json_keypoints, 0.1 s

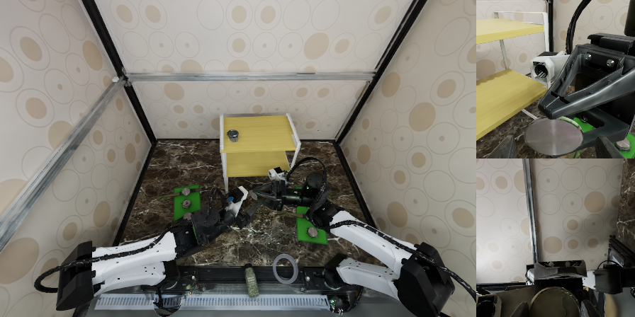R 207 -13 296, 10 100 -2, -3 -2 -100, 39. L 195 4 286, 65 -76 -6, -76 -65 -1, 61. Camera -119 53 876, 64 0 -77, 0 -100 1
{"right": {"points": [195.7, -132.1, 297.9, 208.2, -12.3, 325.2, 206.7, -13.2, 266.4]}, "left": {"points": [117.5, 94.8, 293.0, 164.7, -22.5, 285.6, 226.2, 30.2, 286.2]}}

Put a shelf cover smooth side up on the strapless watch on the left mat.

{"right": {"points": [195.7, -132.2, 298.0, 208.3, -12.4, 323.5, 206.8, -13.2, 268.3]}, "left": {"points": [118.3, 94.0, 298.0, 168.9, -21.1, 295.6, 225.3, 28.1, 295.1]}}
